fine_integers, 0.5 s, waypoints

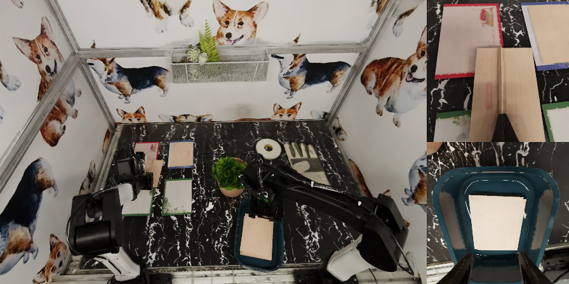R 183 -105 120, -1 -1 -100, -20 -98 1, 54. L 396 342 47, 67 -8 -74, -7 -100 4, 1. Camera -121 66 894, 64 -1 -77, -2 -100 -1
18268,-10543,12013,31188,-3179,-117,5382,39648,34210,4741,28711,-839,11065,127

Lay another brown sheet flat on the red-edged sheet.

18290,-10563,12013,31178,-3178,-95,5352,44827,37622,6514,28628,182,12947,0
